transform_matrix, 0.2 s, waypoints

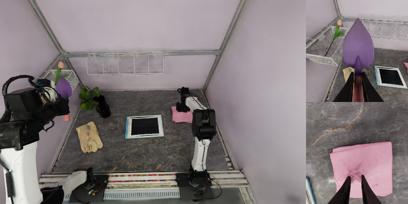R 475 -298 50, 32 0 -95, -9 -100 -3, 24. L 260 335 438, 86 12 -49, 14 -99 0, 16. Camera -112 -61 874, 64 -1 -77, -2 -100 0
right matrix: 0.945 -0.086 0.317 0.475 -0.090 -0.996 -0.003 -0.298 0.316 -0.025 -0.948 0.050; gripper: 0.024
left matrix: 0.483 0.140 0.864 0.260 0.071 -0.990 0.121 0.335 0.873 0.003 -0.488 0.438; gripper: 0.016

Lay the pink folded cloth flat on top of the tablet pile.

right matrix: 0.942 -0.083 0.325 0.477 -0.089 -0.996 0.003 -0.297 0.324 -0.031 -0.946 0.050; gripper: 0.000
left gripper: 0.000
